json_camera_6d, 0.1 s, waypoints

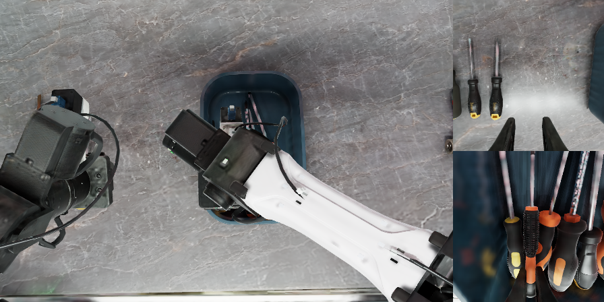R 6 65 732, -6 22 97, 100 -3 6, 11. L -189 28 660, 10 -14 98, 99 -2 -11, 31. Camera 777, 0 -16 -99
{"right": {"position": [0.006, 0.065, 0.732], "rotation": [-0.039, -0.976, 0.213, 0.998, -0.026, 0.063], "gripper": 0.011}, "left": {"position": [-0.189, 0.028, 0.660], "rotation": [-0.036, -0.989, -0.141, 0.994, -0.021, -0.106], "gripper": 0.031}}

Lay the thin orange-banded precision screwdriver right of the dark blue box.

{"right": {"position": [0.006, 0.046, 0.675], "rotation": [-0.041, -0.989, 0.143, 0.989, -0.020, 0.147], "gripper": 0.000}, "left": {"position": [-0.183, 0.026, 0.660], "rotation": [-0.031, -0.989, -0.146, 0.995, -0.016, -0.102], "gripper": 0.014}}
